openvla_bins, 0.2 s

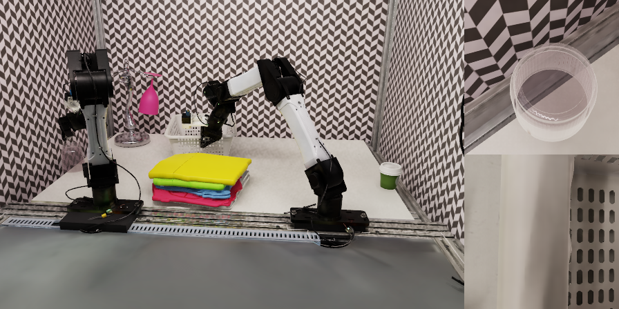R -105 -41 1441, -45 70 55, -5 -64 77, 12. L -511 -67 1327, -51 53 67, 67 -24 70, 88. Camera 541, 0 -94 -34

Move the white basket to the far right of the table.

127 128 128 129 128 128 0 128 128 128 128 128 128 252
